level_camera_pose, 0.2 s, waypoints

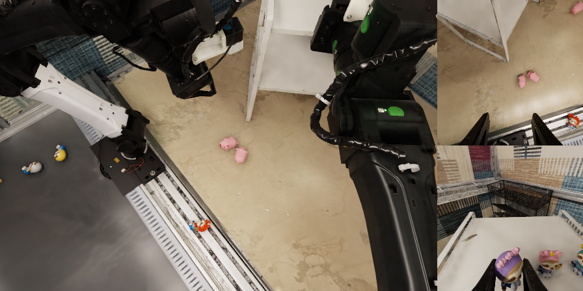R 201 300 388, 15 13 98, 99 3 -15, 30. L -24 441 343, 47 86 20, 35 2 -94, 44. Camera 700, 0 91 42, 100 0 0
R550575347515513598599503485030 L494610336547586520535502406044

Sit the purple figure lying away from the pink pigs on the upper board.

R550574348514511598599503486027 L495609335550584518534500406044
